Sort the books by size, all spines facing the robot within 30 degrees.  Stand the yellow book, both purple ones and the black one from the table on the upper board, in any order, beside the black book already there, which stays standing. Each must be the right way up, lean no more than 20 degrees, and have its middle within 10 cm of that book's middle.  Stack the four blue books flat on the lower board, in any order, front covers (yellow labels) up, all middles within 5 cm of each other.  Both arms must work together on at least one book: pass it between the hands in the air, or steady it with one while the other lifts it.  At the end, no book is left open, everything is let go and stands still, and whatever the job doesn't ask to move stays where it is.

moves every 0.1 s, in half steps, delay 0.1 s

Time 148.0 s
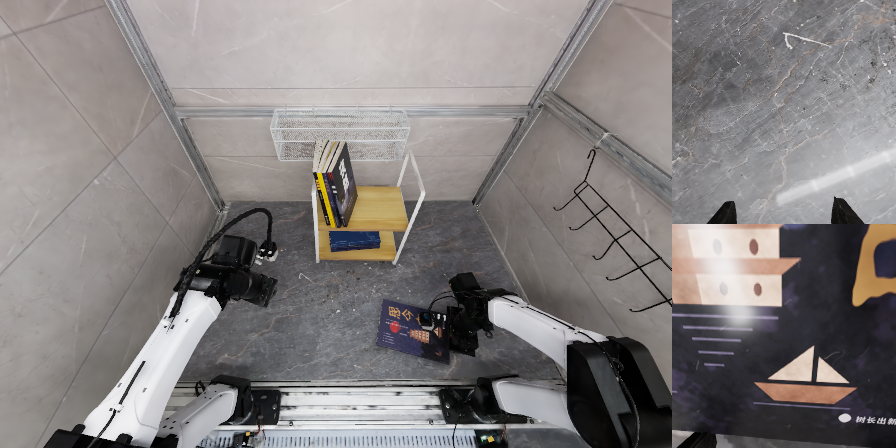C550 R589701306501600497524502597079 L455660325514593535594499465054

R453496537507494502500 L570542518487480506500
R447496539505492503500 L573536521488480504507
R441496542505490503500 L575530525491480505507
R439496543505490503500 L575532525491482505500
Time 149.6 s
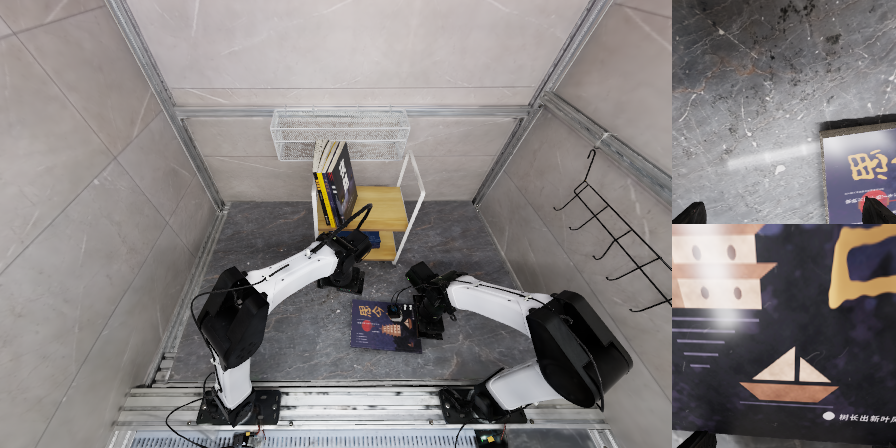C550 R568700316502600498509502600079 L507679336505599512598498483084

R515424509507498505500 L570548498482490509500
R504432492515496503494 L568550499482490509500
R490456475520494502494 L567552498482490509500
R479480458522494498500 L564554498482490509500
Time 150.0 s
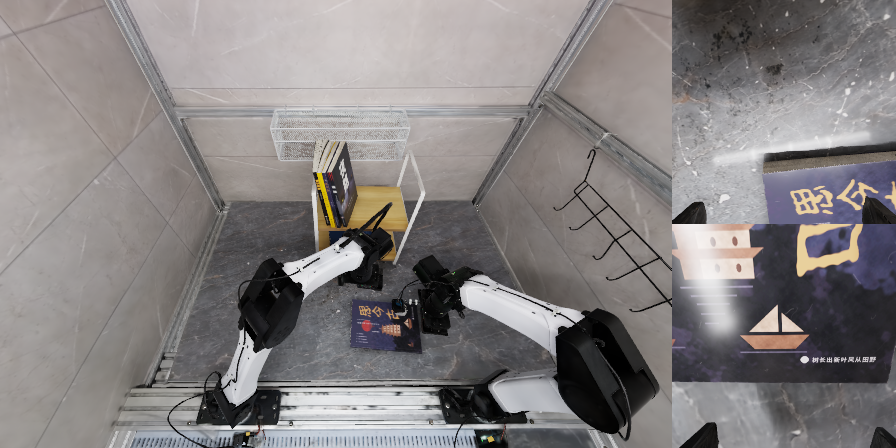C550 R568691316499600505509495599076 L521684340504600509599497487084

R476494453525496496492 L563556499482490509500
R472496461532500495492 L562558497485492510500
R466496470537504499500 L559558497483492511500
R460494468545506502493 L531548488484494512500
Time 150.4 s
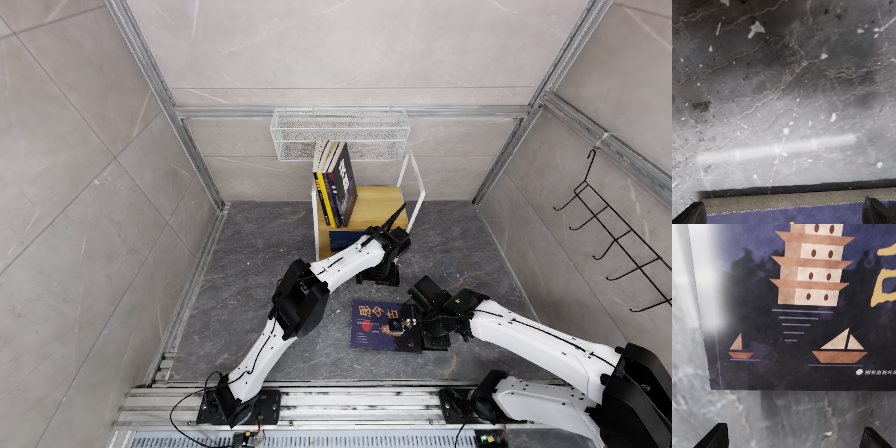C550 R564690306499599515501485599067 L535689345505600506599495491084

R453494466551508503493 L505538478486496514500
R465492482544512504500 L478532469485498517500
R464490483545516505492 L480526475488500514500
R460490481549518507492 L487524480490500510500
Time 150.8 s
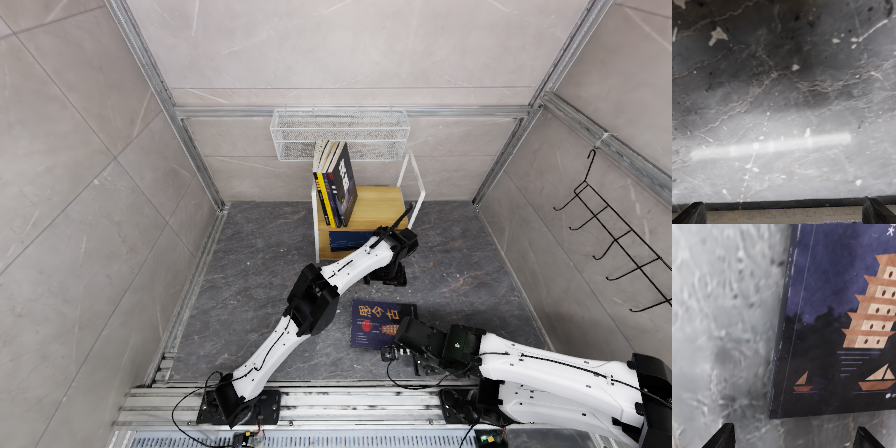C550 R557691296498595531495469595058 L539692345504600503600496493084

R461490480545512508500 L489524483492500509500
R461494477545514508494 L490526485493500508500
R457492475550516512494 L494522487495500507500
R459490477543512509500 L495514491
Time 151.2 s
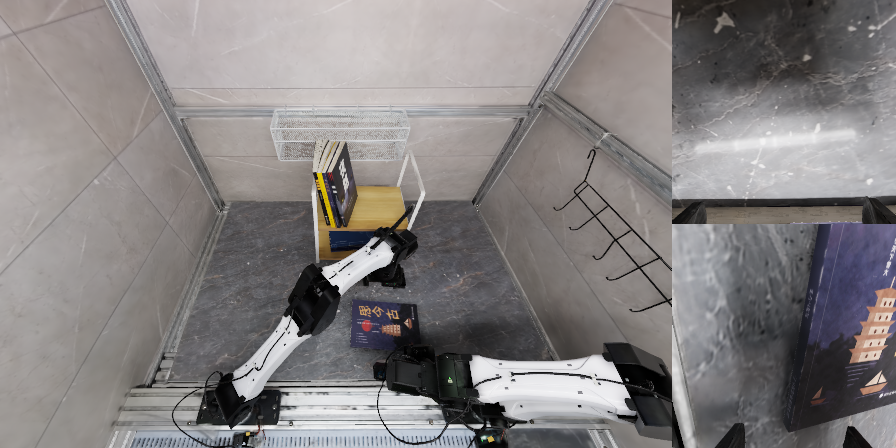C550 R552691289498588547493452588049 L538693343501600501600499494084

R452484474546512512500 L495510494
R447476478545512518500 L495506497
R446480471545506515500 L496504498
R463480486534506514500
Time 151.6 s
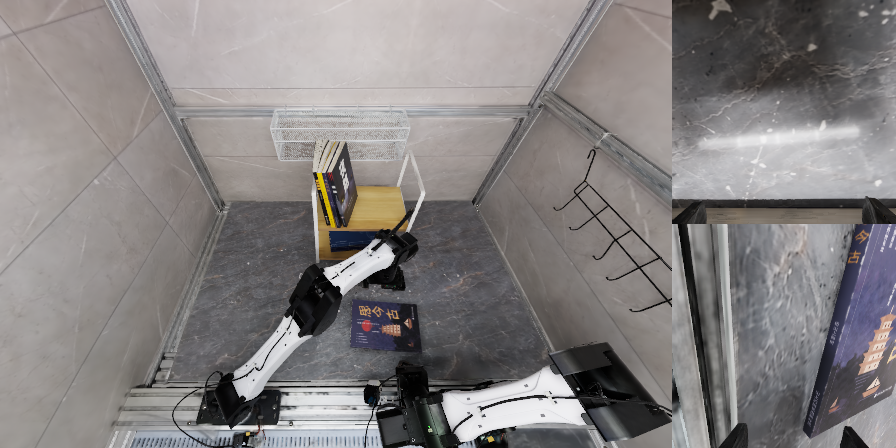C550 R545693281498578562492438578047 L537695342499600500600501494084

R472480494531508514500
R474480493529506510500
R472484487529500508500 L500498503
R473484488525500506500 L500498503
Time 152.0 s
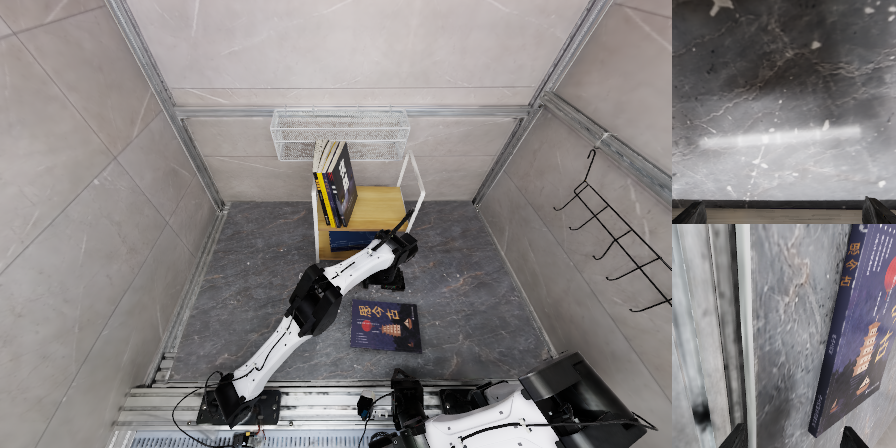C550 R542692278498572569496431572047 L537695342499600499600501494084

R478482495523498507500 L502496503
R479482496522498505500 L504494505
R481484495522496503500 L504494505
R479486493522496503500 L504494505
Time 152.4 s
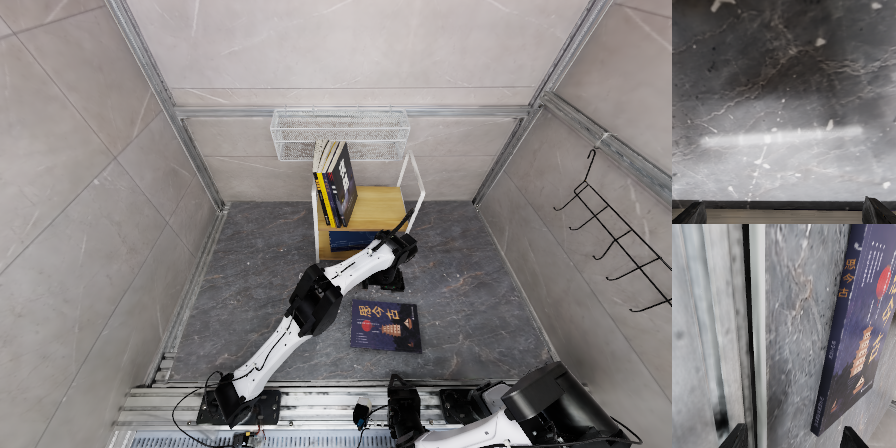C550 R539693275497567574497426567047 L537695342498600499600501494084

R481486495521496504500 L504494505
R484484500518496504500 L502494503
R488484504515496503500 L502494503
R489484506514496502500 L502494503
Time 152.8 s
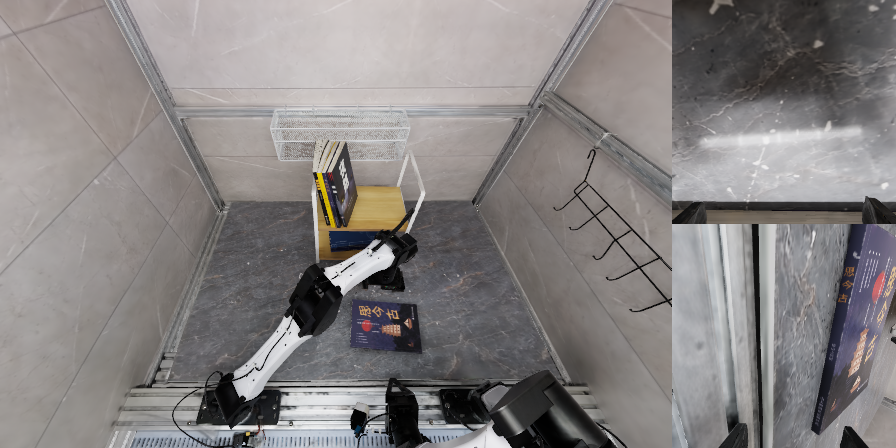C550 R538693273497564577497423564047 L537695342499600499600501494084

R489484506514496502500 L502494503
R488486504512496503500 L502494503
R488486504512494503500 L501496502
R491488505511494501500
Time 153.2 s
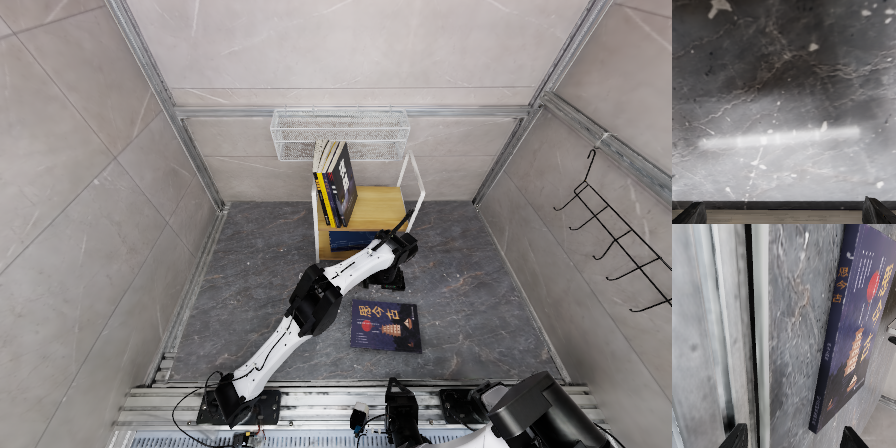C550 R538692273497562578497422562047 L537695342500600500600500494084

R494492505508496501500
R497494502
hold
hold
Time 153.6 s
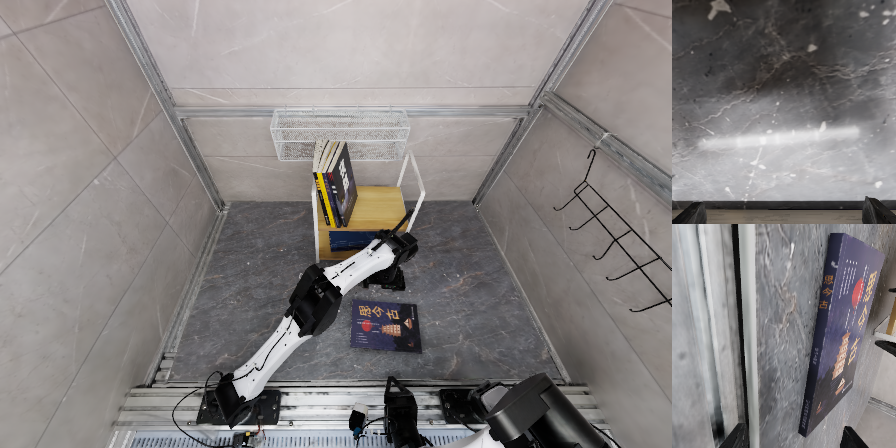C550 R537691274495559581496419559047 L537695342500600500600500494084

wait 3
R498520501 L506516495500506500500
R498540504 L514532492500512500500
R497544512 L514538492500510500500
R496542521497500502500 L510544490498510501500
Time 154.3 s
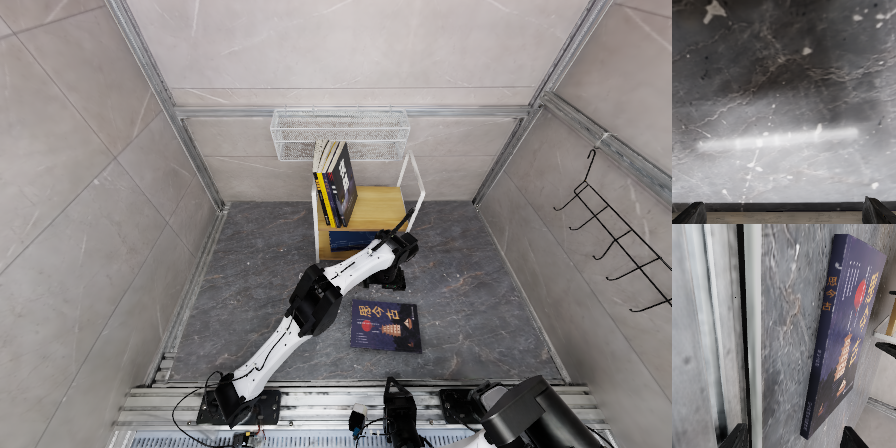C550 R537693274495558581495419558047 L538695343501600501600499493084

R495530529 L505540491497508502500
R492524535 L502532493497506502500
R490520533 L499528483497506502500
R491522530495498504500 L496528470497504502500
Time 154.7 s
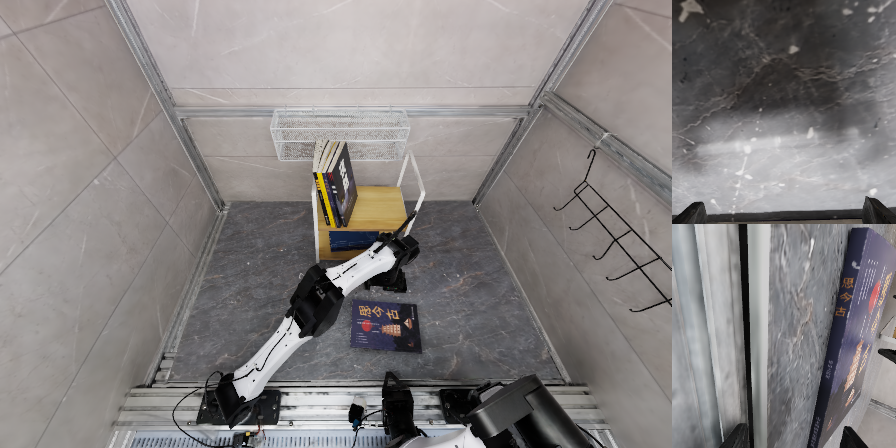C550 R537697278496558582495418557047 L539697342501600501600499491084

R492518519494498505500 L493526459
R492514509494498505500 L501502459500500497500
R491512502492500506500 L505490461502498496500
R491512502494500505500 L503490462502494496500
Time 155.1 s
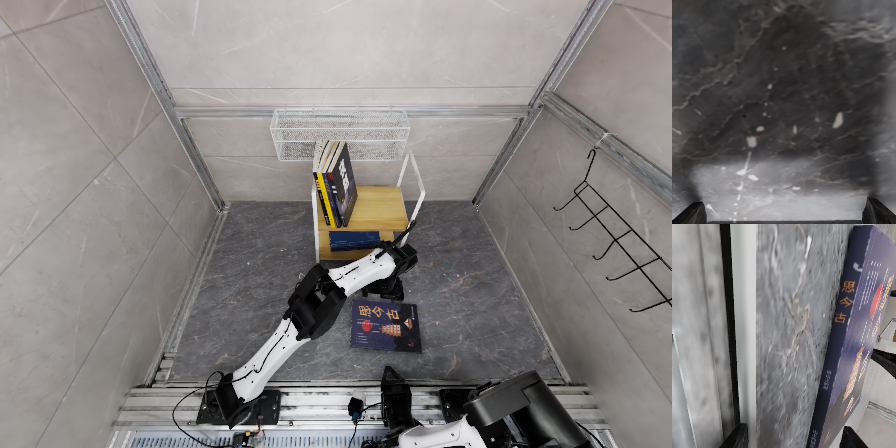C550 R537698281496557582494418557047 L537702337498600498600502491084

R491512502494500505500 L499490460502492496500
R491512502494500505500 L496490452502490496500
R491512502495500507500 L495490445500488497500
R491510502493502508500 L497492441500488497500
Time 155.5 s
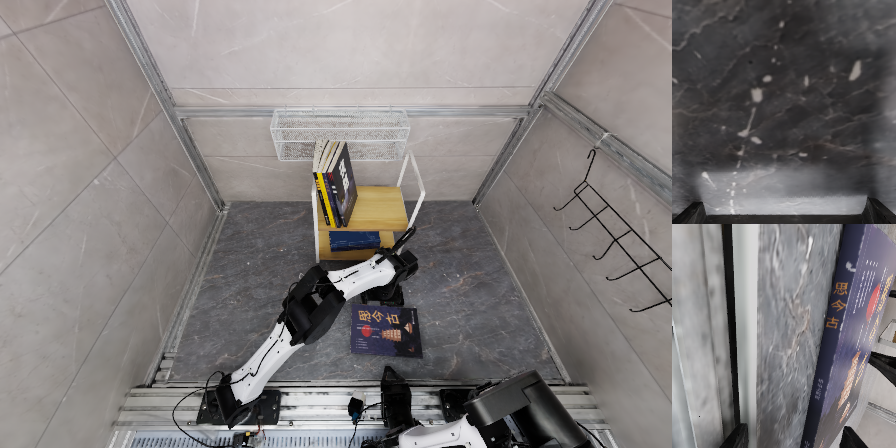C550 R537698281496558582494418557047 L536702331498600499600502495084

R491512502493502508500 L498492443500486497500
R491512502493502508500 L497492441499486496500
R491512502493502508500 L497492444499486496500
R491510502493502508500 L497492444499486496500
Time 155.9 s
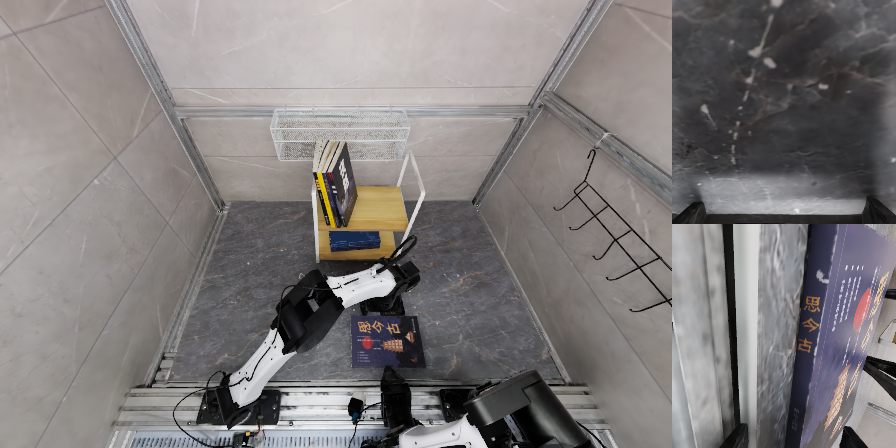C550 R537698281496558582493418557047 L534702324498600500600502501084

R491512502493502508500 L501492446499488496500
R491512502493502508500 L502492445499488496500
R491510502493502508500 L502492445499488496500
R491510502493502508500 L499494444499488496500
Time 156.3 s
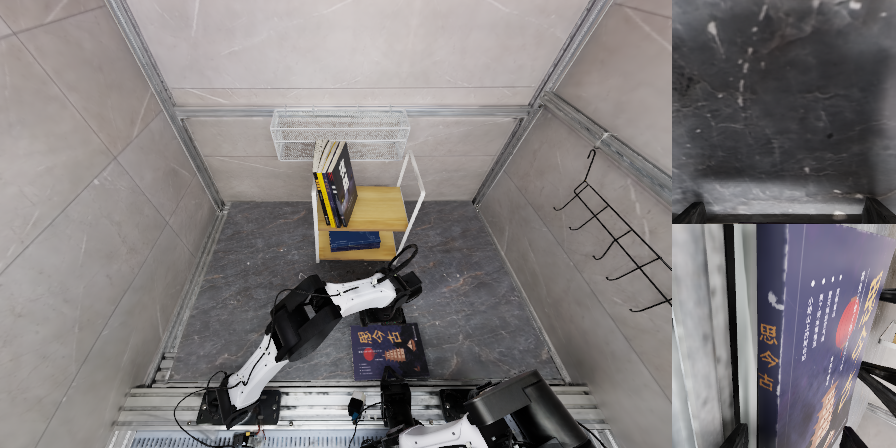C550 R537698281496558581493419558047 L534702317498600500600502507084

R491512502496502508500 L501494459498492497500
R491510502496502508500 L500496464495494497500
R491510502496502508500 L502498468493498498500
R491512502496502508500 L501498469493500498500
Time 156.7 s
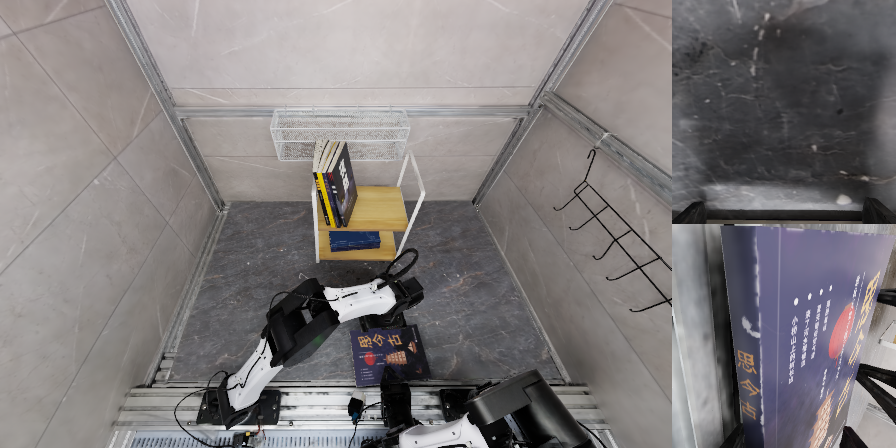C550 R537698281496558581493419558047 L534701315498600503599501511084

R493498501496502508500 L501498469493500498500
R493486498496502508500 L501498469492500496500
R492476496499502508500 L502498470492500499500
R492468496502502509500 L501500476492502499500
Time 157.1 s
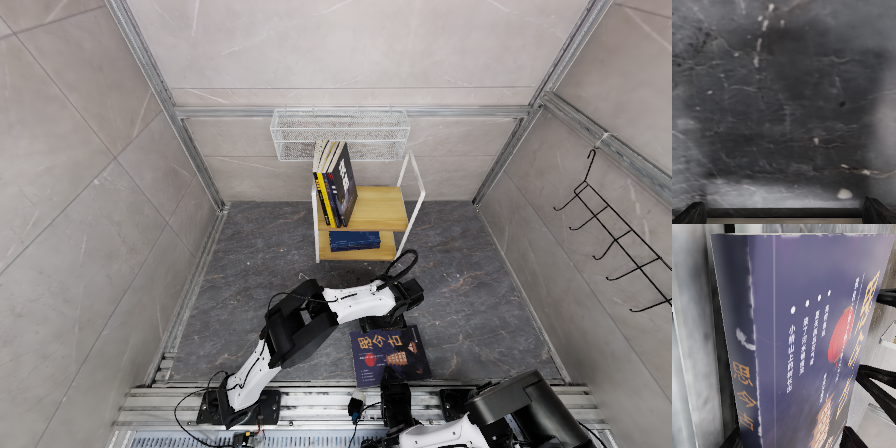C550 R537698281496559581493419558047 L534701314499600504599500512084

R493464498511502507500 L501502482492502499500
R497462500517502505500 L499502486493502501500
R498462501524500504500 L498502491
R499462506528500503500 L498502497
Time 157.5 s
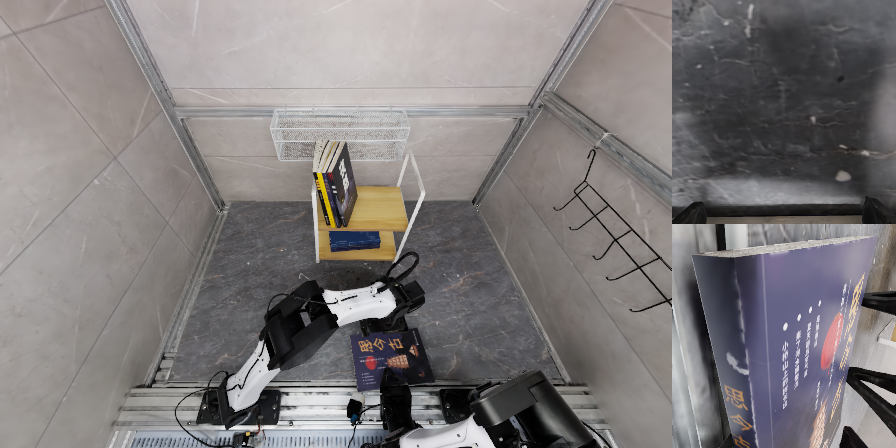C550 R536695280496558581496418558047 L534701311500600501599500511084

R502464509530500502494 L497502502
R502462509531500501494 L497502505
R502468509524498501486 L495502507
R503474510518498501489 L495502507
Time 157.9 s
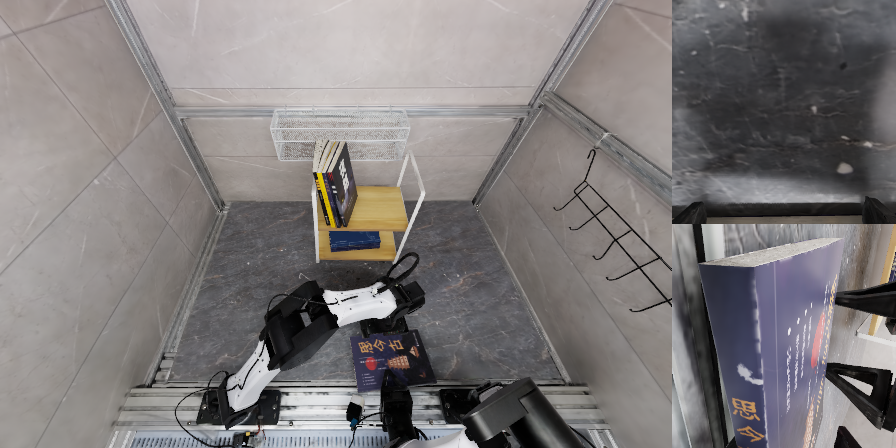C550 R535693279495551586496414550041 L534701310500600499599500511084

R503478510513498500494 L496502508
R503482508510498500500 L496502508
R503484508509498498500 L496502508
R503486508509498498500 L496500508
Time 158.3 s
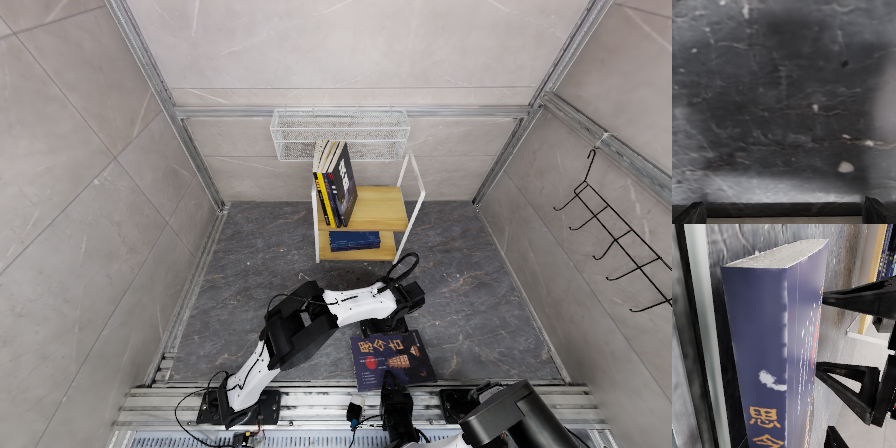C550 R535691279495547588497412546031 L534701310500600499599500511084

R504488505506500498484 L498500507
R502492503504500499484 L498502507
R503496500502500499491 L498500507
L499500506
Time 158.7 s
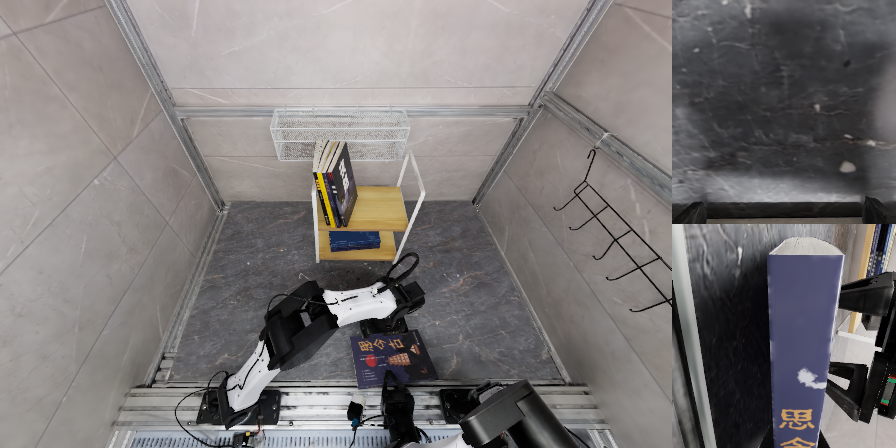C550 R536689280494543590497410543016 L534701310500600499599500511084

L499500506
L499500506
R499502498499500498485 L498480520
R499502498500500500485 L499464531
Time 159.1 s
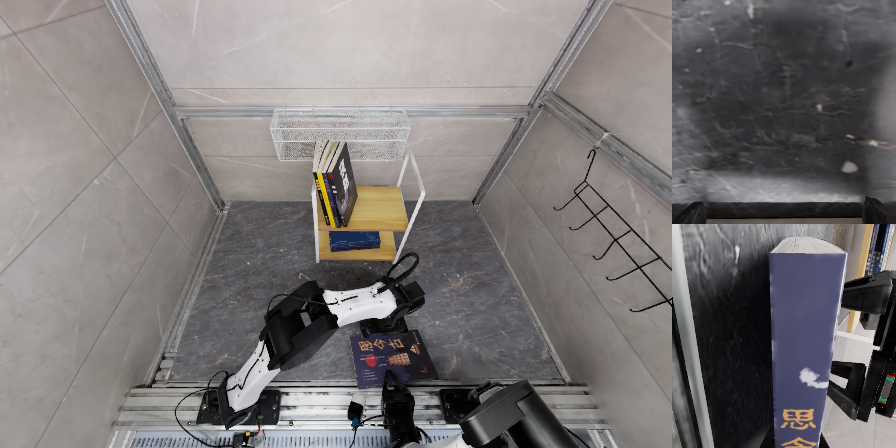C550 R536689281494543590496410543015 L534701310500600499599501511084

R500504497497502500489 L499452537
R500506497497502500489 L498466532
R499502506497502500489 L491476527
R500500513 L492478522
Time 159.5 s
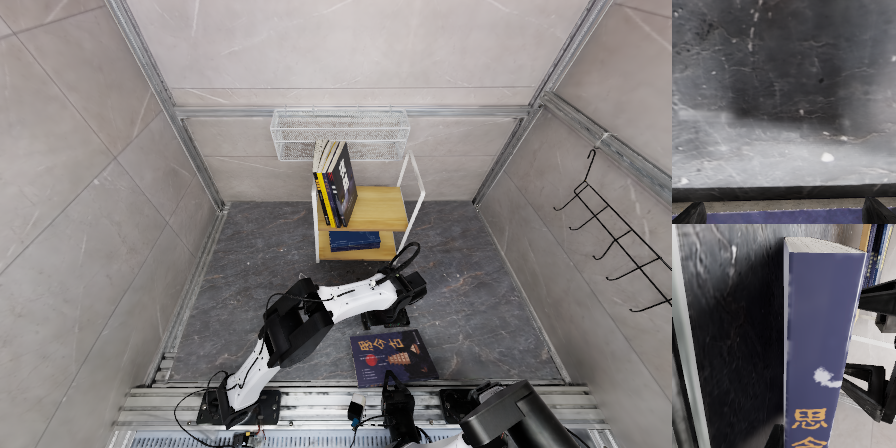C550 R536689281494542590496409542011 L534694314500600499599500510084

R499498518 L499474524
R499498521 L500476526
R501496520 L497484522
R501496520 L498488520
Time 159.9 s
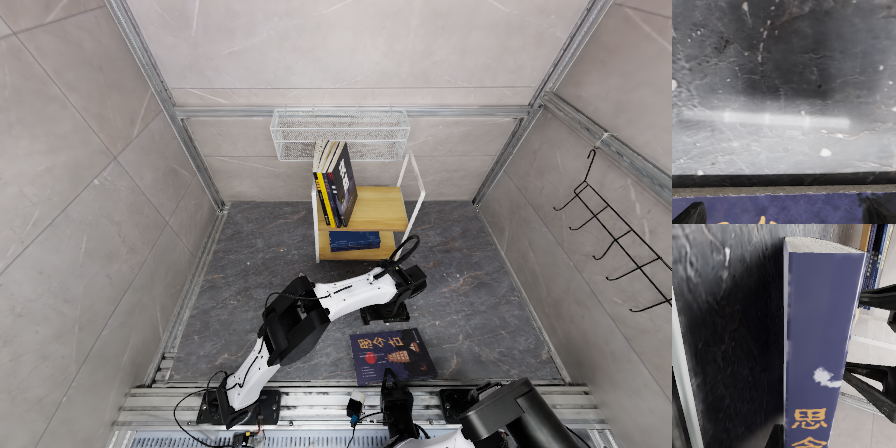C550 R535689282495543590496410542011 L534690316499600499600501510084

R502494519 L498488520
R501494520 L502486522
R501494517 L501492520
R501494514 L501498517
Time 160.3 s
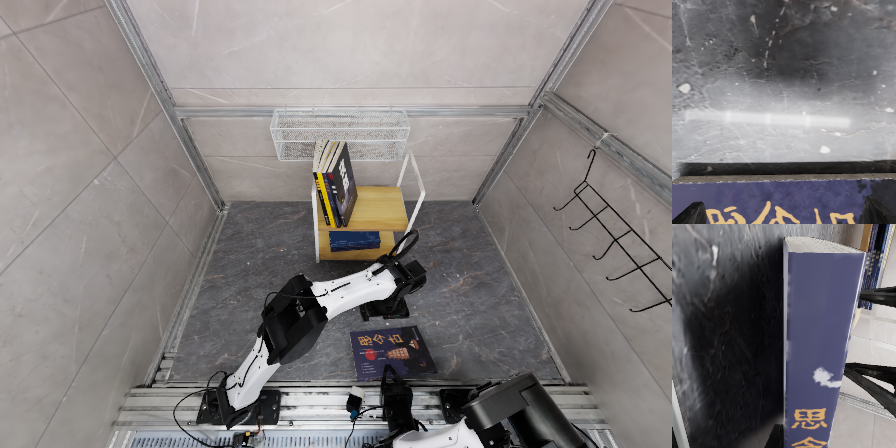C550 R535688284496543590496410543011 L533687317499600499600501509084

R500494510 L500504513
R502496509 L501506512
R502496509 L503506513
R502496509 L506506513
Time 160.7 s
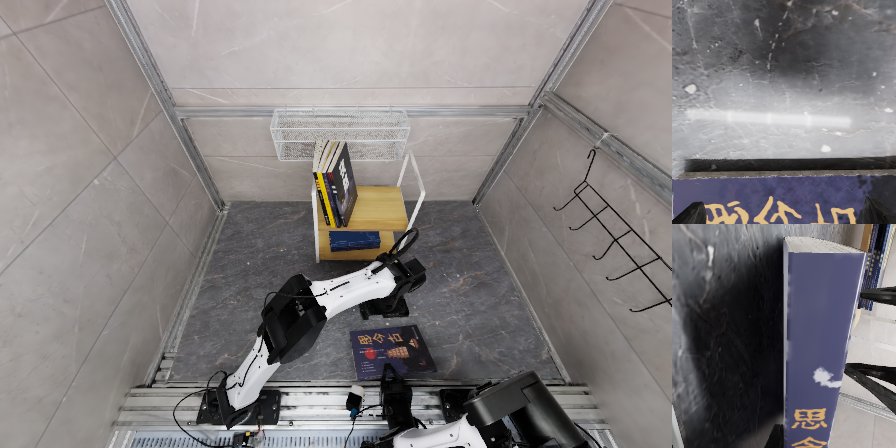C550 R535688285495544590496410543011 L533687317499600498600501509084

R501496507 L504506512
R500496503 L505502509
R498496501 L505500506
L504500505
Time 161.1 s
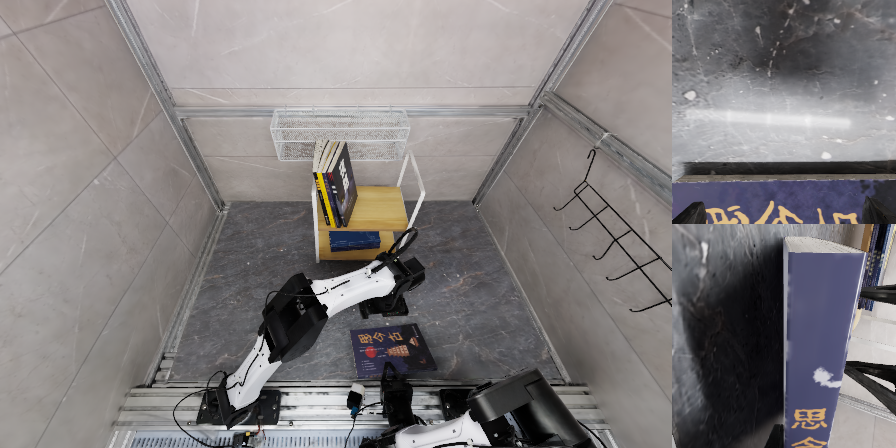C550 R536688285495544590496410544011 L533688318499600498599501510084

L502500503
hold
hold
hold
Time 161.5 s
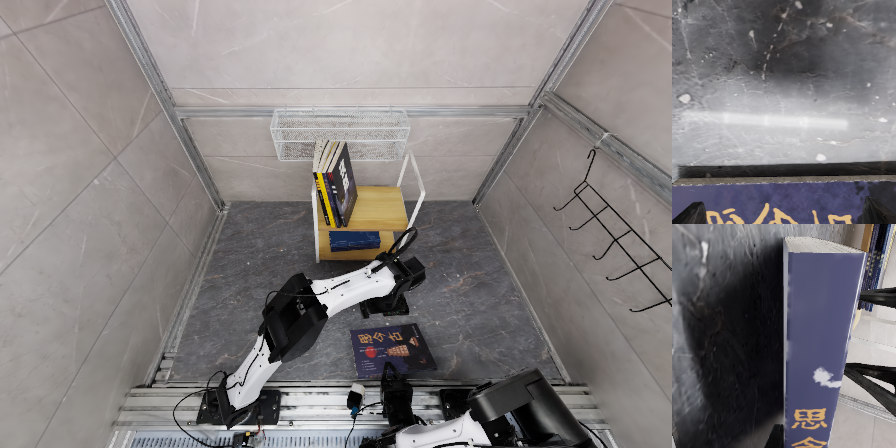C550 R536688285495544590495410544011 L534688319500600499599500510084

hold
L468490502504504499495
L441480503509508498495
L417468504512510499500
L445452511515510493500
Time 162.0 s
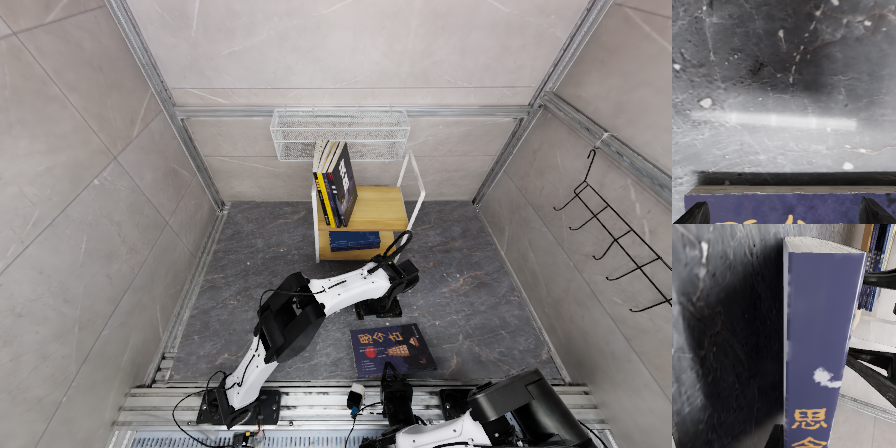C550 R536688285495544590495410544011 L527690318497600499599504509080

L453444514519512488491
L445452511518516491491
L424458504516518495495
L443462509513514494500
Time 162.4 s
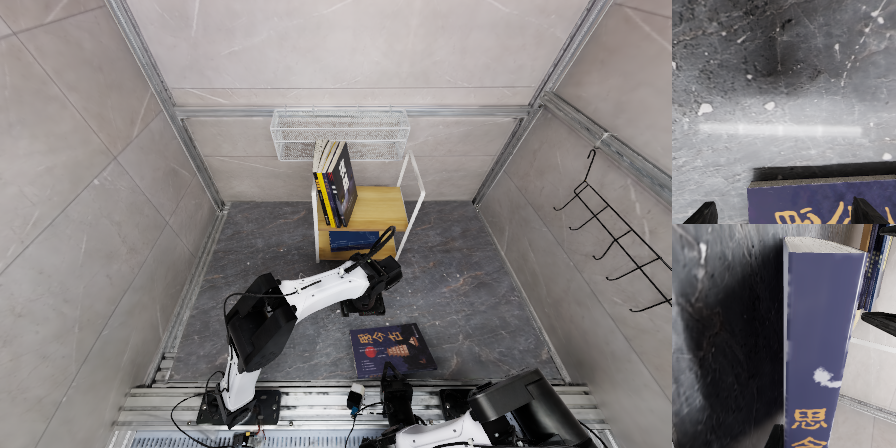C550 R536688286495544590495410543011 L517685319499600505600501505072

L446460512515514493492
L441462509516516495492
L423462505518518496495
L441462506515514496500
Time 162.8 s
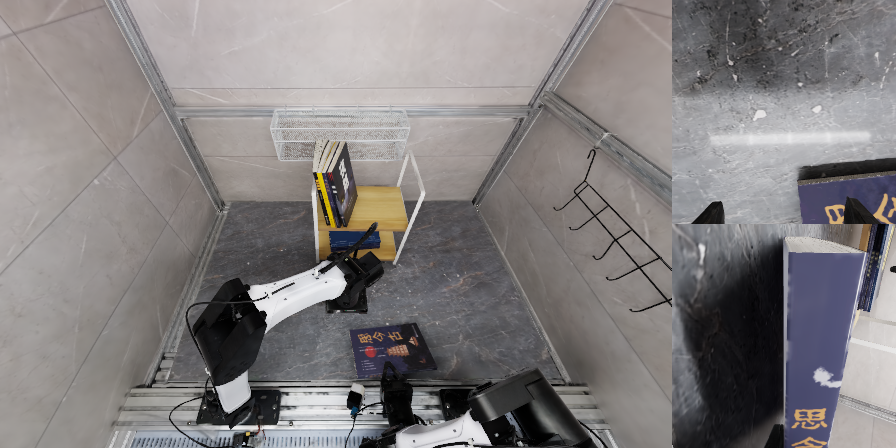C550 R536688286495544590496410543011 L506681321500599510600500500065

R496480514503502510490 L445460508516516495492
R490462526505506519490 L439464507515518496492
R484446538507508528490 L421466504516518498500
R485458530507506522490 L440468504513514497500
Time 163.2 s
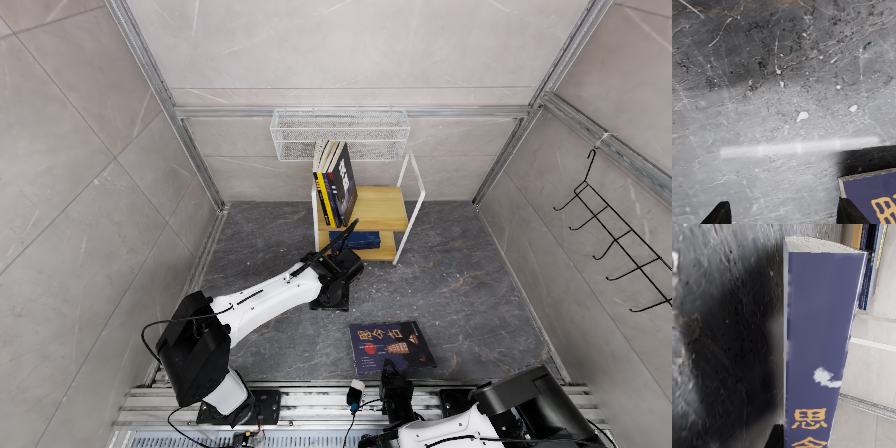C550 R535686287494543590500410543011 L497676322502599516600498496057

R482458529509506521490 L442466505515516496492
R478456530507506522490 L438468503513518497492
R474446535508506529490 L422468501514520499495
R473454527507504525490 L442470500513518497500
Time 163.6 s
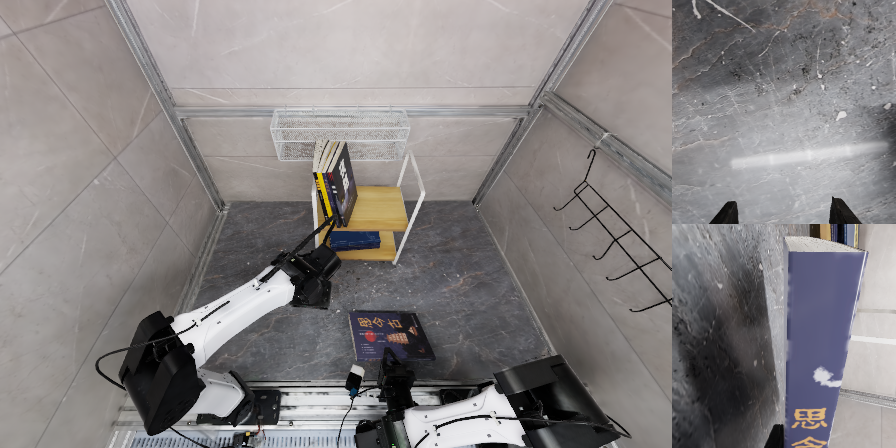C550 R534678293495539592514409539011 L484672323504598522600498491050

R467450526508504527490 L445472498513520497500
R467450529508504527490 L439474497512522499500
R462440535509506534490 L426472497512522499500
R465446527508504529490 L449474497510520497500
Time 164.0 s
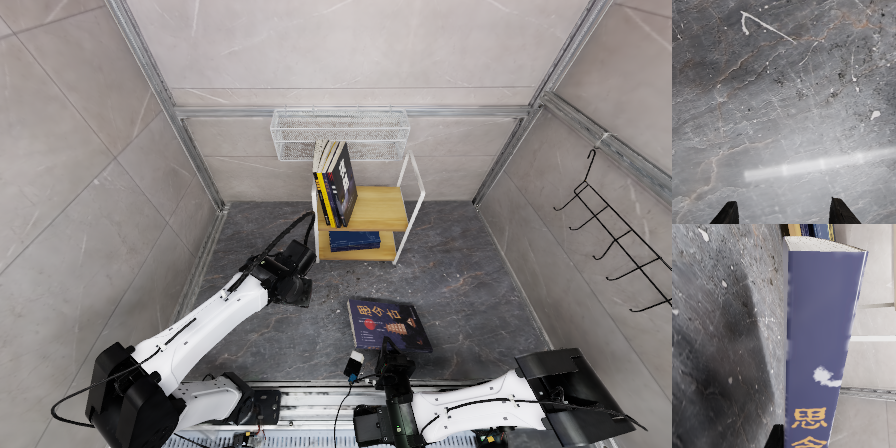C550 R533671298494536593525410536011 L472667324504596528599499486049

R460444527509504531490 L454474493510522497500
R460442529509506531490 L448476493510524497500
R457432536510508538490 L433474492512524496500
R462440530509506534490 L454476493511522494500
